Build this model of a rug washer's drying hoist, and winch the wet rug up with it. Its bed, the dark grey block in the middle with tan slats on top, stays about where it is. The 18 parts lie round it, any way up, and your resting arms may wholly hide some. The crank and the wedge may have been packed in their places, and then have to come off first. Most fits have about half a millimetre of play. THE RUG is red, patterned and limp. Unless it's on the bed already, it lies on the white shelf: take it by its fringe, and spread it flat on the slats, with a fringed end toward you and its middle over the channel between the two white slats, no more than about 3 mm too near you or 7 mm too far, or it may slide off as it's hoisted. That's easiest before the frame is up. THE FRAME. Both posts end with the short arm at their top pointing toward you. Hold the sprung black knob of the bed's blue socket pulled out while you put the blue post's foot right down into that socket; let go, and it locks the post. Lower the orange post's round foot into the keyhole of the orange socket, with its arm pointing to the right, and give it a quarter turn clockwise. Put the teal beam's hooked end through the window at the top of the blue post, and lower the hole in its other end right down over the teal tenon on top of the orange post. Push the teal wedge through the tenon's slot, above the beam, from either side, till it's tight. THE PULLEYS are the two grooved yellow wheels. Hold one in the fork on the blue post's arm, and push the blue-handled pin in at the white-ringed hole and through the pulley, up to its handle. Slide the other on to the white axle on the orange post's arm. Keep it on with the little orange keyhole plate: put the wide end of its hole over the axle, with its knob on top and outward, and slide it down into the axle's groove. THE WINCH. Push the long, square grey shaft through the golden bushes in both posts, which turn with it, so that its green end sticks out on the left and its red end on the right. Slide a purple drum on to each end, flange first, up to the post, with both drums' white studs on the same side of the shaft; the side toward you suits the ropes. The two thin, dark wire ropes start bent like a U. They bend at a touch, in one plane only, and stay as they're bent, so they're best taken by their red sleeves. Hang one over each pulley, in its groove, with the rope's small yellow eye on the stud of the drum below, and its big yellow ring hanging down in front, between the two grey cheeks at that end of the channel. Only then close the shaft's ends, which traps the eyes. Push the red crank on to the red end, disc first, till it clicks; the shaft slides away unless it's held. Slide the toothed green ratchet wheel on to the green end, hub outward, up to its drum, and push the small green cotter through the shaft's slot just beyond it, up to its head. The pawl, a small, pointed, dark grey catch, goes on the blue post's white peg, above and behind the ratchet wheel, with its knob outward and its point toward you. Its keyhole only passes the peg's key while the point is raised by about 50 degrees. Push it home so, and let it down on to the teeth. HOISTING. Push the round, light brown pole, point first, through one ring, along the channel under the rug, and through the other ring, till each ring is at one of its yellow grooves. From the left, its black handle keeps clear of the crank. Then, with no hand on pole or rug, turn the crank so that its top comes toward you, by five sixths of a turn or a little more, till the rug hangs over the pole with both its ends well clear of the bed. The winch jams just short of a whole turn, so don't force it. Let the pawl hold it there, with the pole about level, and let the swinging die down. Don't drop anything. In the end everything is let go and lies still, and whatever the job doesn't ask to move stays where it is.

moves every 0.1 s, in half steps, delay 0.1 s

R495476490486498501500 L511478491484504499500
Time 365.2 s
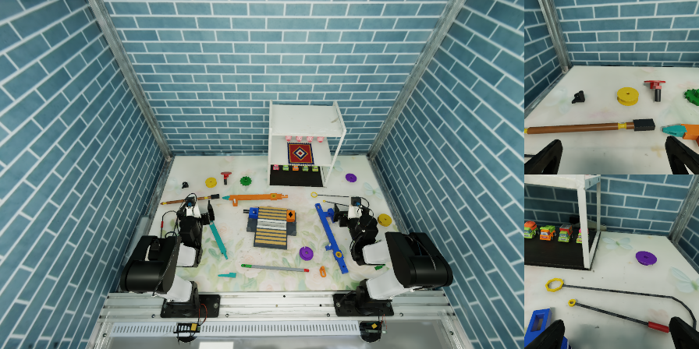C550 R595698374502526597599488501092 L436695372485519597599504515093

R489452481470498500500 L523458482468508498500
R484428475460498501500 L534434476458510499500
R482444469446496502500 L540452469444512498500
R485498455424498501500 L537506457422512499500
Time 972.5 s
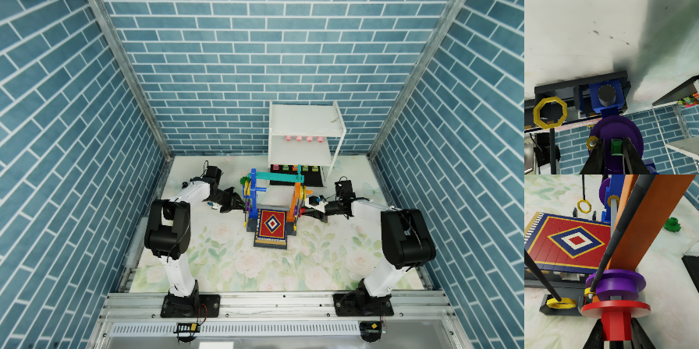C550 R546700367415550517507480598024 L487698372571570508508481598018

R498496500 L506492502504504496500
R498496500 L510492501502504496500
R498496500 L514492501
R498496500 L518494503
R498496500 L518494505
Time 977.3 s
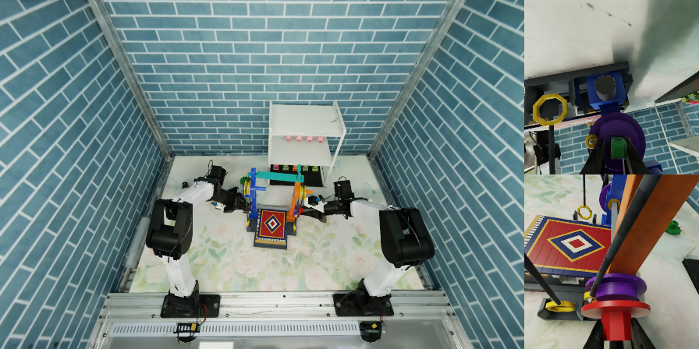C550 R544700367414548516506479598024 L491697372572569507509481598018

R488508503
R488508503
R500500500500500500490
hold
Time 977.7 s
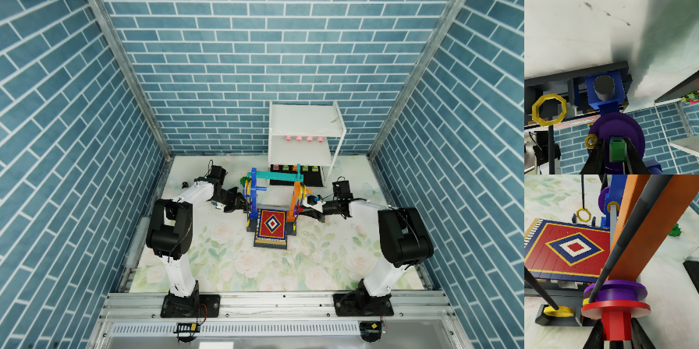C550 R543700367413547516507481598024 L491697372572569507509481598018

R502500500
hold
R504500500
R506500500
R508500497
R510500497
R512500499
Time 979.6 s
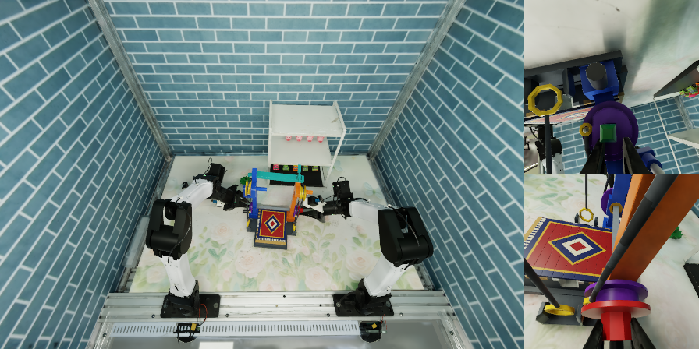C550 R543700367413547515505479598024 L491694372574567507510479597018

R506506500488504499490 L459478489498496504500
R506506500486504499490 L457482487498496506500
R506506500484504499490 L457484487499496508500
R506506500482504499490 L455480489499496508500
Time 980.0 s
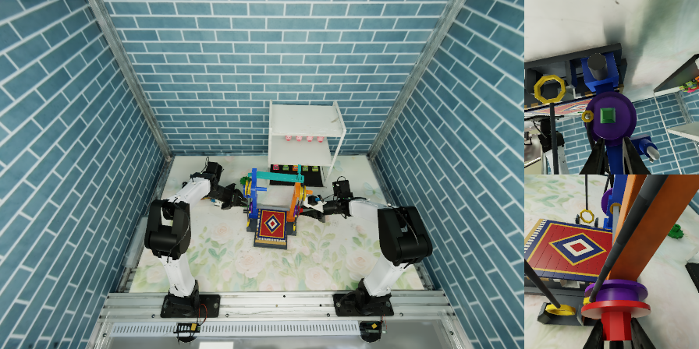C550 R543700367413546514505481598024 L490691372576565505511479597018

R506506500482504497490 L455478489499496510500
R506506498484504497490 L455478489499496510500
R506508498484504497490 L457482487499496510500
R506506498488504499490 L461488487499496510500
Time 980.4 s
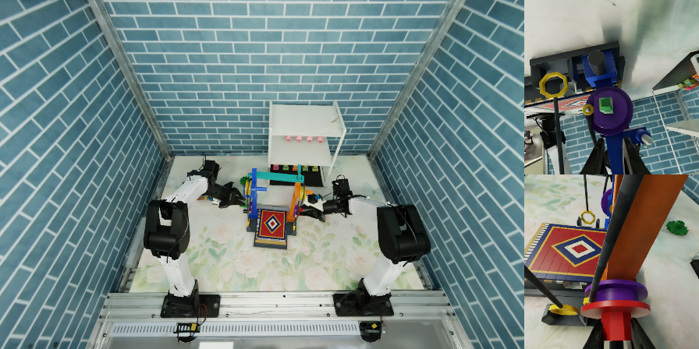C550 R543700367412547511505487599024 L488689372576565505511479597018

R506508498490504499490 L465492486499494510500
R506506500492502497490 L467494488499494508500
R506506500492502497490 L469494490499494508500
R506508498494502496490 L469496488499494510500
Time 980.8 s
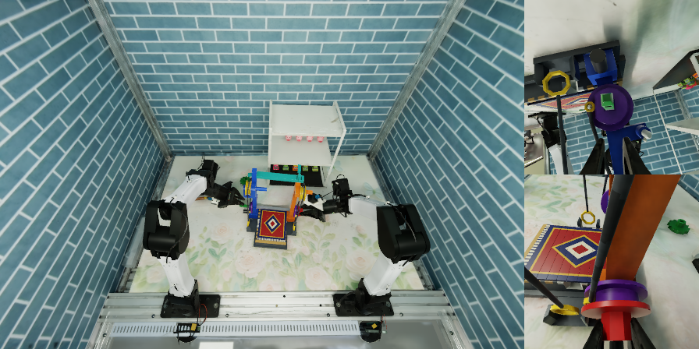C550 R543700367412547510506490599024 L487688372576565505511479597018

R506506498 L473498490499496510500
R506506500 L481504491497498508500
R506506500 L487512493496498506500
R506506500 L494512496496498504500
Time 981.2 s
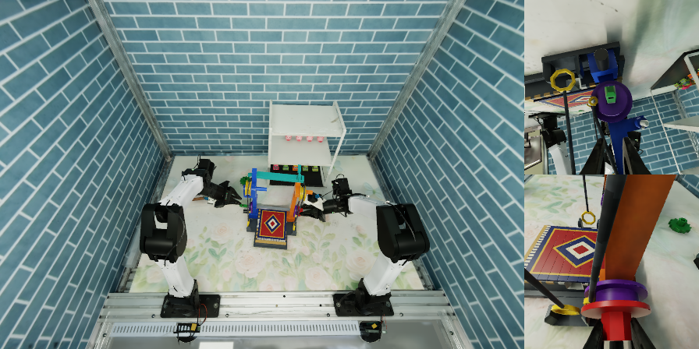C550 R543700367412547509506491599024 L484686371574567507510479597018

R504506500 L496510498
R504506500 L500506498
R502506500 L500506500
R502506500
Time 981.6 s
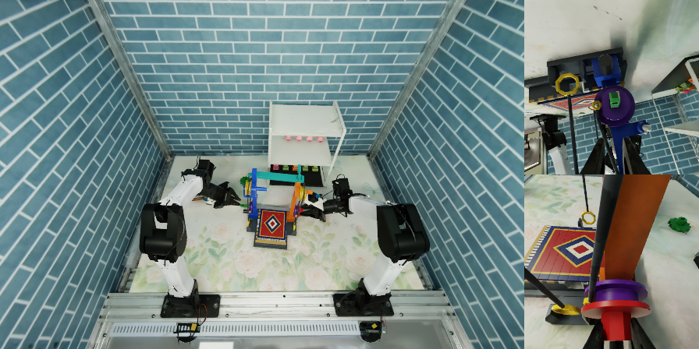C550 R543700367412547509506491599024 L483687370573568506510480597018

R502506500
R502506500
R502506500 L501504514509508509500
R502506500 L502506526515516521500
R502506500 L503508540524524530500
R502506500 L505512546526528536500
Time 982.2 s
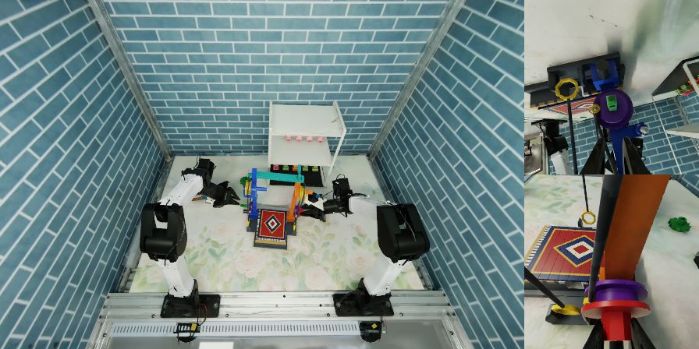C550 R544700367412547509506491599024 L482687372570571508513476596018

R502504500 L505520540525530538500
R502506500 L500524536523530541500
R502506500 L497524540523530541519
R502504500 L497524542523530541519
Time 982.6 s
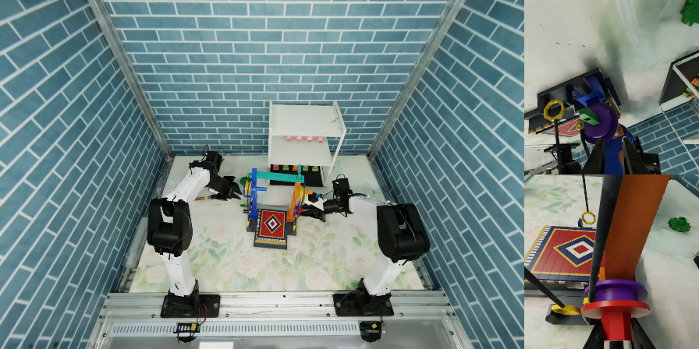C550 R544700367412547509506491599024 L484688378558581510531467589022

R502504500 L499524546523532543511
R502504500 L499526546523532543500
R502504500 L499526548525532542500
R502504500 L497528548525530544500
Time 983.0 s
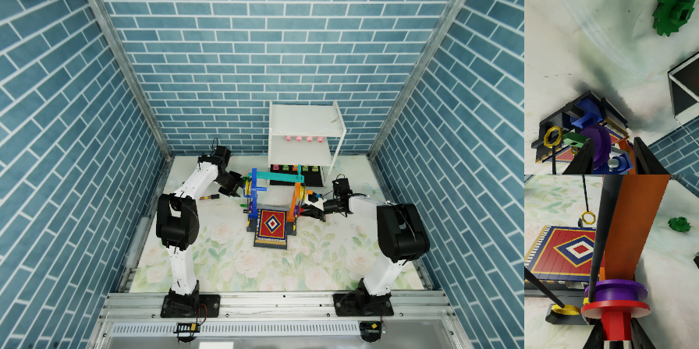C550 R544700367412547509506491599024 L485691384543589512550465579037

R502504500 L497526552525530544500
R502504500 L500526556525530544500
R502504500 L500526560525530544500
R502504500 L498528560525530544500
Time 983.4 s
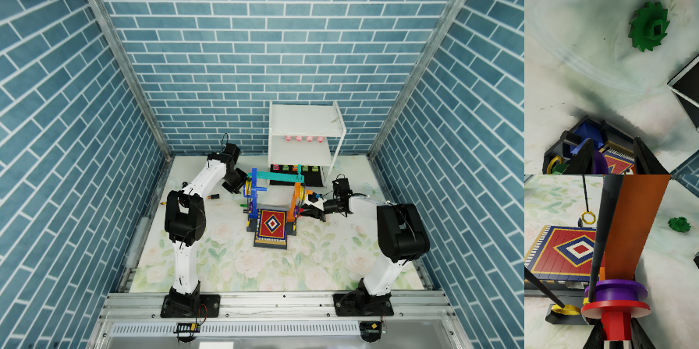C550 R544700367412547509506491599024 L485695390528594518566467567037

R502504500 L498526562525530546500
R502504500 L500526566527530546500
R500504500 L503522572529532546500
R500504500 L503522572529532546500
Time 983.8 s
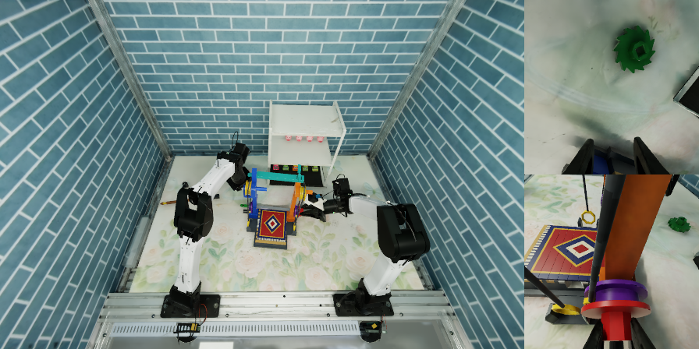C550 R544700367412547510506491599024 L485699396512596525581476554037

R500504500 L503520572529530542500
L502516566527526538500
L502512560524522534500
L503506548520516525500
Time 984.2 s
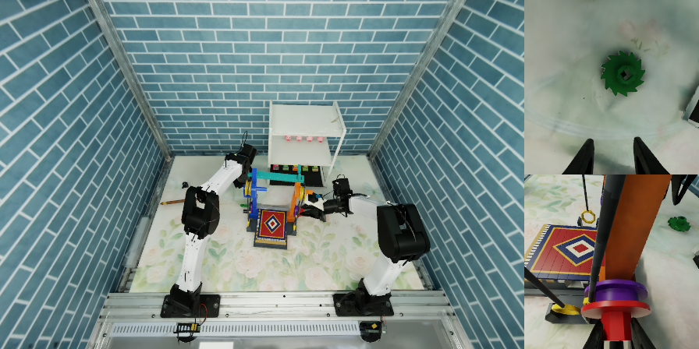C550 R544701367413547510506491599024 L485704403499594533591487540037

L505504544517512521500
L505504542517512519500
L507506542517512519500
L509510540515512519500
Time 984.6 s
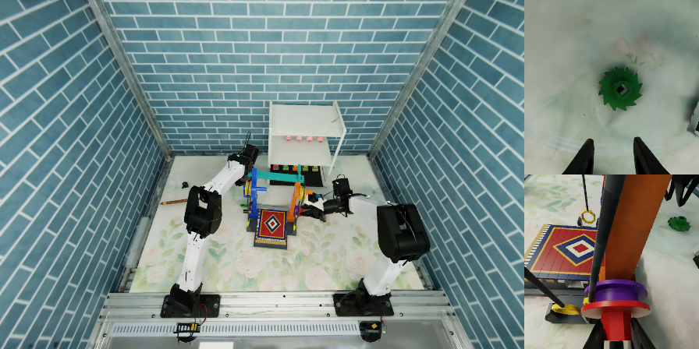C550 R544701367413547510506491599024 L484704407493592539594493534037

L511512539515512519500
L511512537513512517500
L510506533513508513500
L510500529511506509500
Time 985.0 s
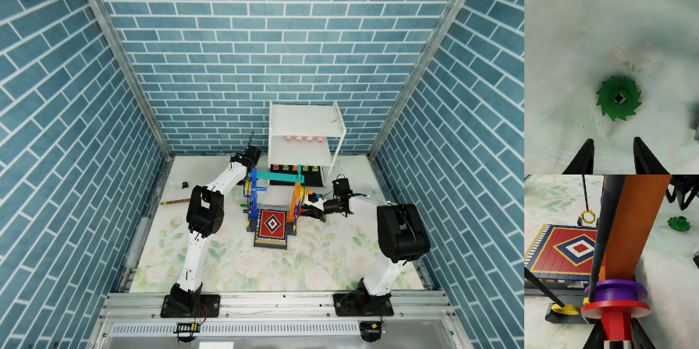C550 R544701367413547510506491599024 L484706409489590542596498529037

L510498525511504507500
L510500523508502505500
L509504519508502505500
L511504519506502504500
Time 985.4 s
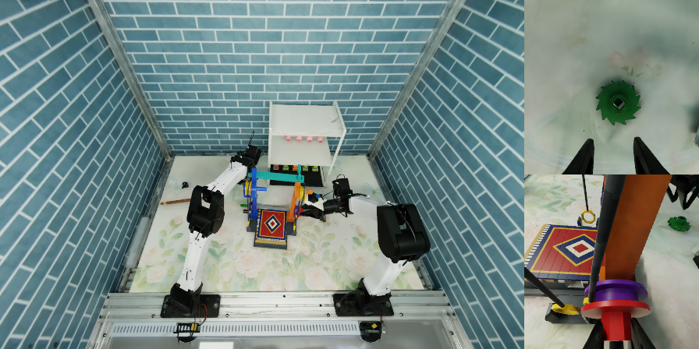C550 R544701367413547510506491599024 L484706410488589544596499528037

L509504515506502504500
L507502510
L500500506
hold
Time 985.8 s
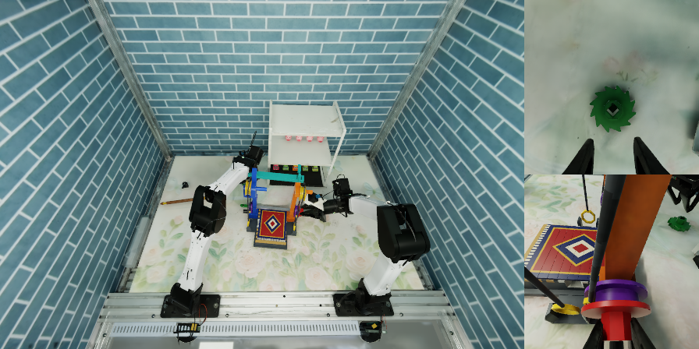C550 R544701367413547510506491599024 L486706412487588547596500527037

hold
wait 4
L496518506
L495532512
L495542516
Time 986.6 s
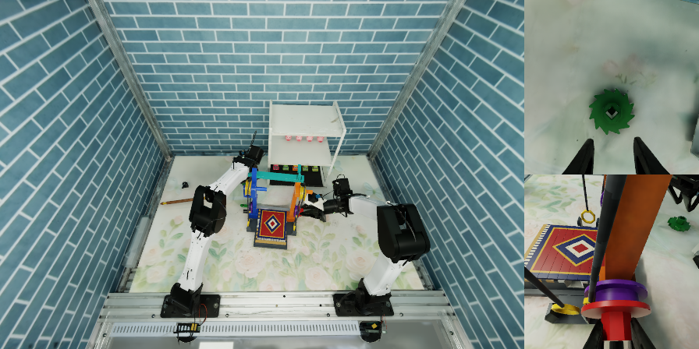C550 R544701367413547510506491599024 L486707413487587548596500526037

L495542516
L493532516
L493520516
L493512516
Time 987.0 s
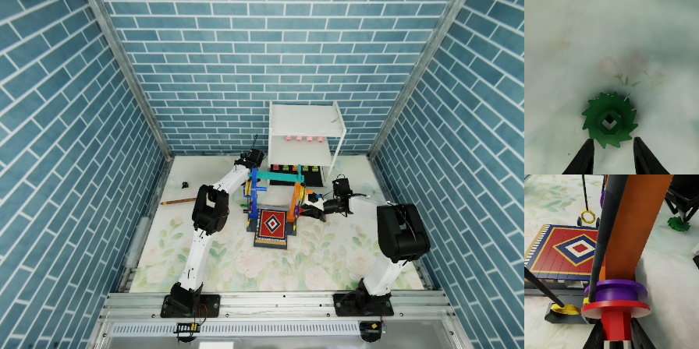C550 R544701367413548510506491599024 L486713414486588546597502526037

L495510516
L497510516
L497512518
L497510516
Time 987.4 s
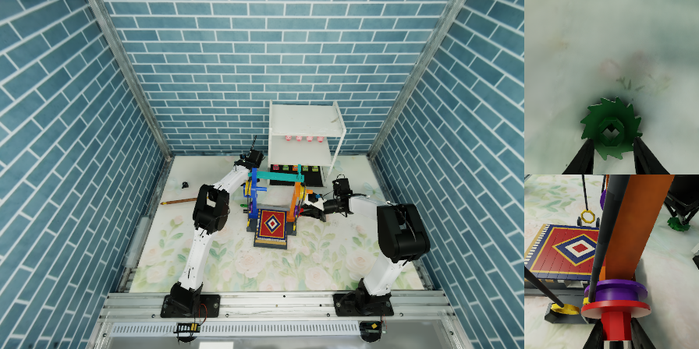C550 R544701367413548510506491599024 L485716416486587547597502526037

L497504512
L499498508
L499496508
L499496508
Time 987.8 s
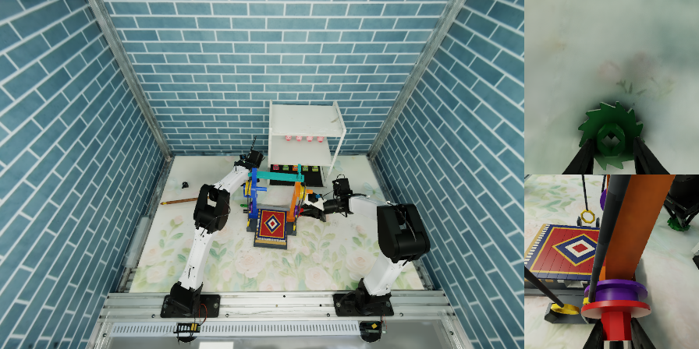C550 R544701367413548510506491599024 L485717417486587547597502526037

L498496506
L500496506
hold
hold
L502504498
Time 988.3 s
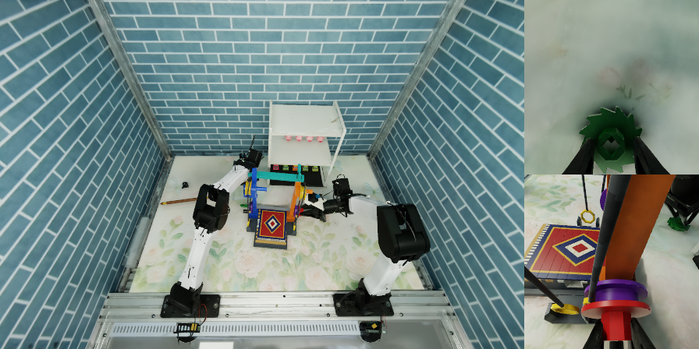C550 R544701367413548510506491599024 L484716418487587548596500526037

L502504496
L500504496
L500504498
L500504498
L500504498
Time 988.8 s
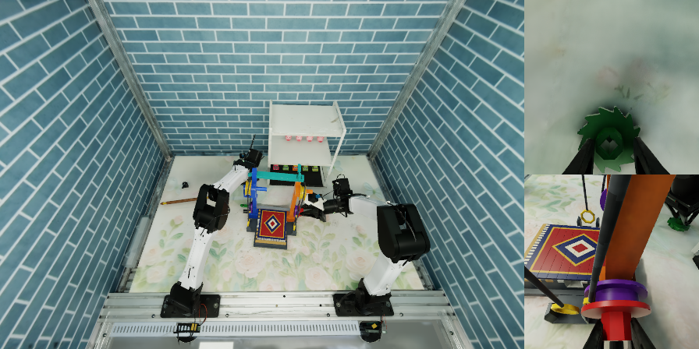C550 R544701367413548510506491599024 L485716418487587547597500526037

hold
hold
hold
L500500498498500500463
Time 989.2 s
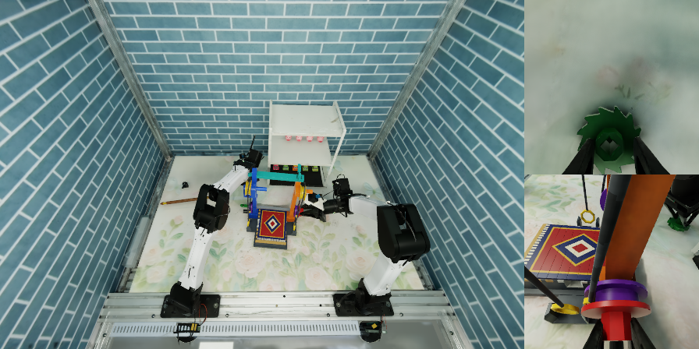C550 R544701367413548510506491599024 L485717418487587547597500526037

L500500498498500500463
L500500498498500500480
L500500498500500500480
L500500498500500500480
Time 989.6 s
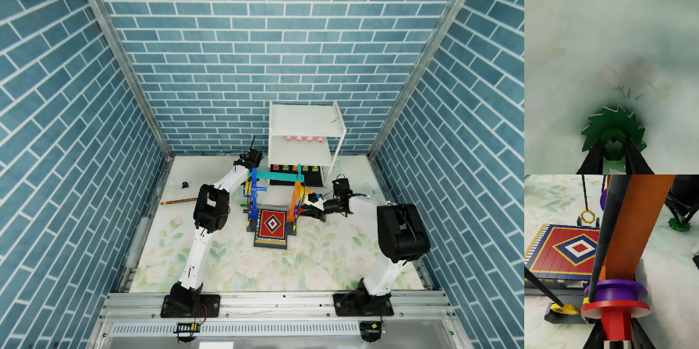C550 R544701367413548510506491599024 L485717418487587547597500526021

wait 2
L500486498
L498472498
L498446498
L500422500
L500430502
L498452500
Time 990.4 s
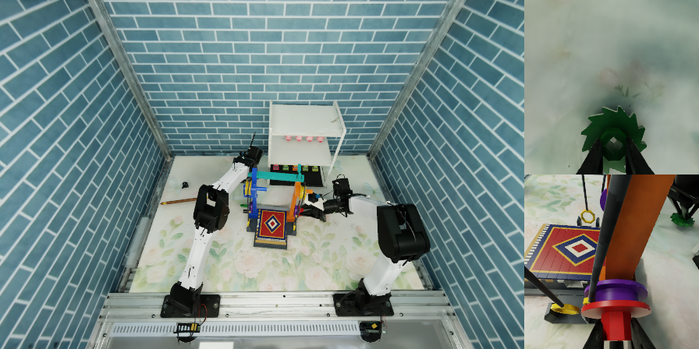C550 R544701367413548510506491599024 L485711418487588547597500526021

L496476494
L498478496
L500474502
L500474504
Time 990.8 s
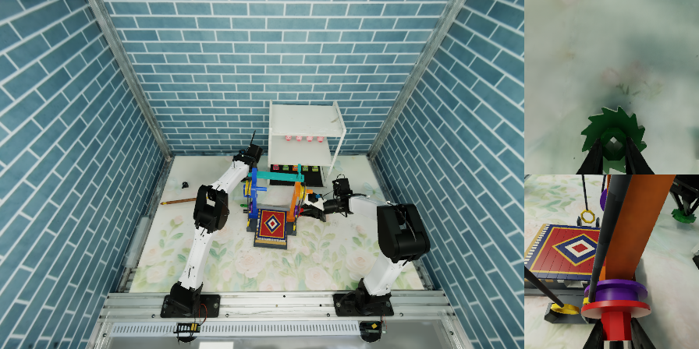C550 R544701367413548510506491599024 L484710417486588545597502526021

L500474506
L500476506
L500478504
L500480502
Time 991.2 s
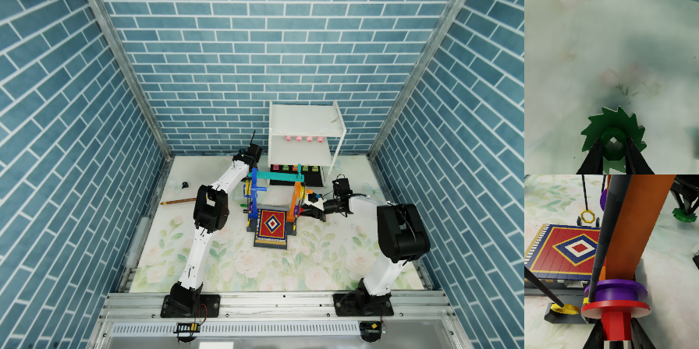C550 R544701367413548510506491599024 L485709417487588545597501526021

L500482502
L500484502
L500488502
L500494502
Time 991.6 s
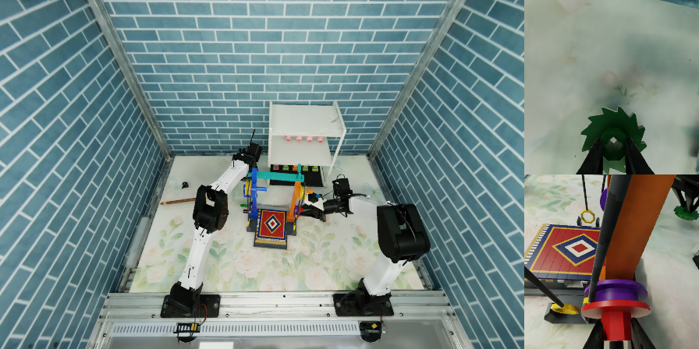C550 R544701367413548510506491599024 L485708417487588546597500526021

hold
hold
hold
L495498482497496486490
L491494462494490470490
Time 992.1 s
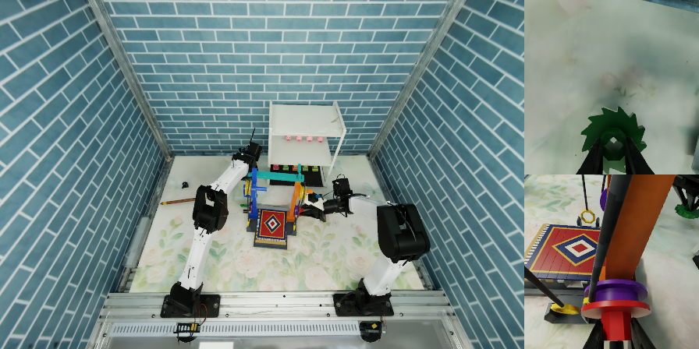C550 R544701367413548510506491599024 L485707417488588547597500526021

L486492447491486458490
L489486449493482450490
L497488452495480448490
L503498450492480446490
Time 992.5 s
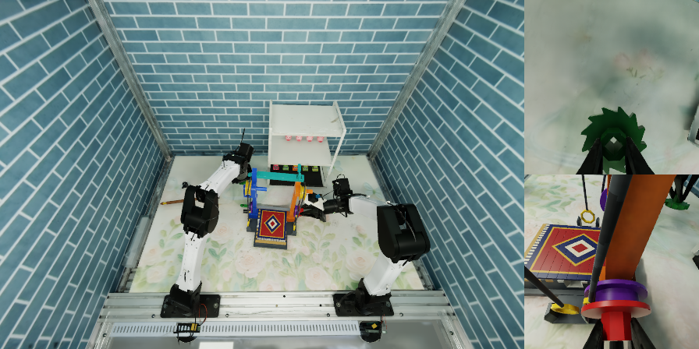C550 R544701367413548510506491599024 L481703409499591542594486532021

L506502445490482445490
L506504445490482445490
L505500448490482445490
L507496449490482445490
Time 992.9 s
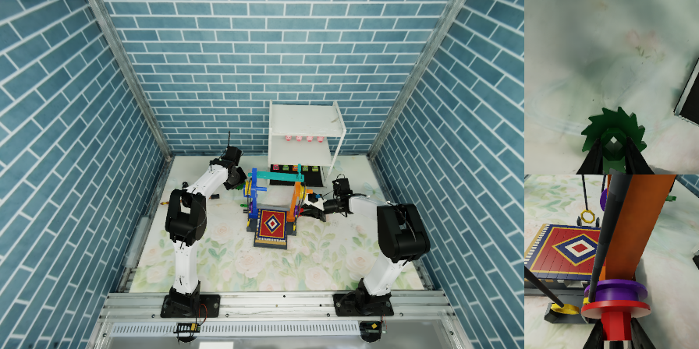C550 R544701367413548510506491599024 L479700400517591539584466542021

L507494449490482445490
L508494447490482445490
L508494445488482443490
L508494445488484443490
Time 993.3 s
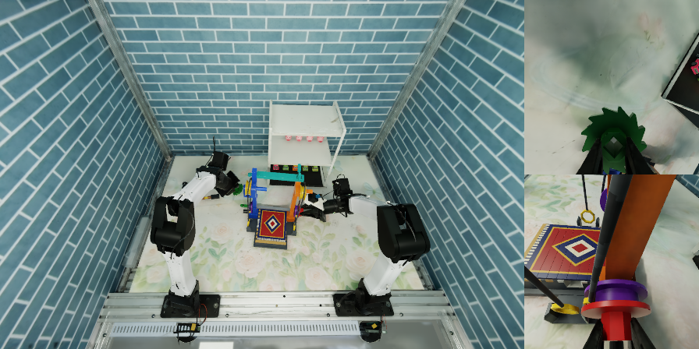C550 R544701367413548510506491599024 L477697391534586538569450552021

L506494447488484443490
L506494445490484443490
L508494447490486443490
L511492449490488443490
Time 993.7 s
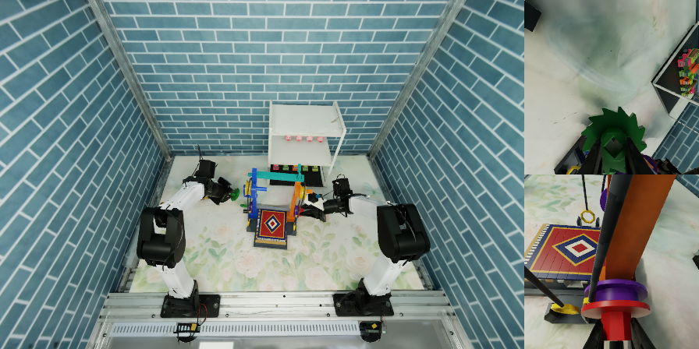C550 R544701367413548510506491599024 L474694383550578539550438561021

L511492453492492442490
L511494455492494442490
L513498457492498444490
L515498459494500444490
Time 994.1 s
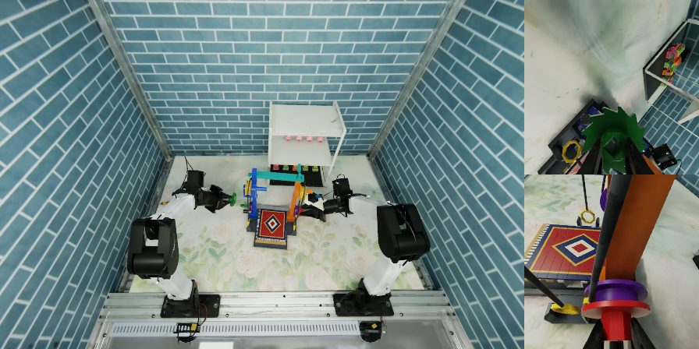C550 R544701367413548510506491599024 L472692376564565541529431566021

L520506469498508446490
L522510476503514448490
L523508486505516460490
L524516492504518468490
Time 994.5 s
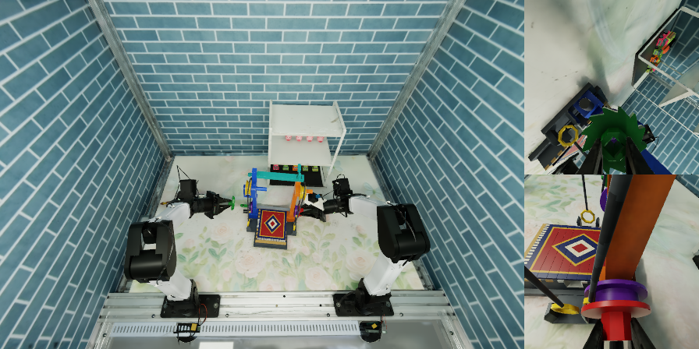C550 R544701367413548510506491599024 L472691372576550541514426566021

L524524492502518472490
L519530491500518474490
L517534489500518474490
L517534487502518476490
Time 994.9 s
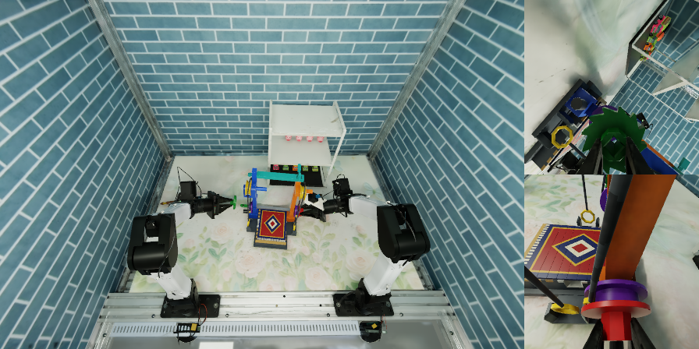C550 R544701367413548510506491599024 L474692373583541538510422562021

L515528485501516480490
L513522483499512484490
L511516483497510488490
L509518483495508490490
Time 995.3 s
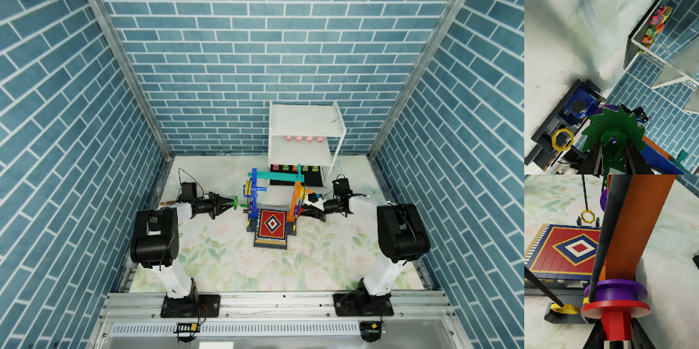C550 R544701367413548510506491599024 L474693373587535535508420560021

L509520483495506490490
L507522484493506490490
L507520485493506492490
L503514490494504494490
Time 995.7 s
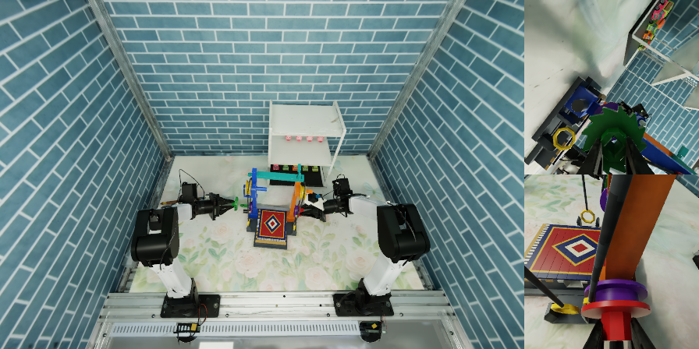C550 R544701367413548510506491599024 L475694372588533533507420560021

L502506494
L500502496
hold
hold
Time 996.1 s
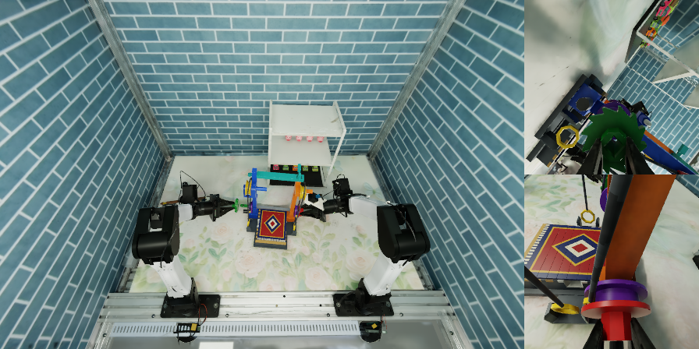C550 R544701367413548510506491599024 L475695371589531532506421561021

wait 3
L506502498
L512502497
L514502499
L514498503
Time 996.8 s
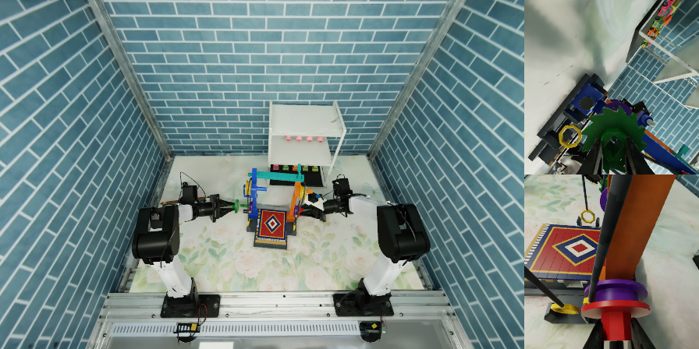C550 R544701367413548510506491599024 L475696370590532531506421562022

L518496507
L518496507
L518494507
L519494509
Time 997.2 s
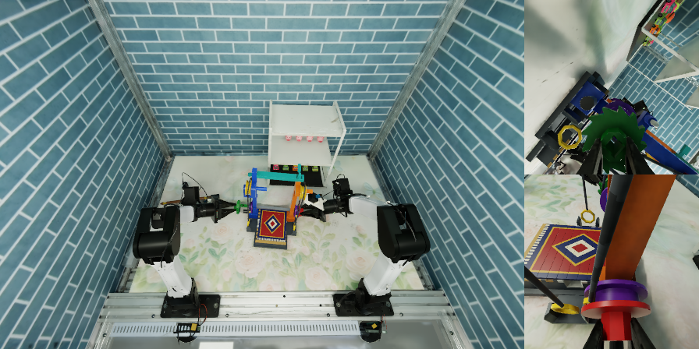C550 R544701367413548510506491599024 L477696370590531531506422562022

L520494507
L524492504
L530492504
L500500500500500500490
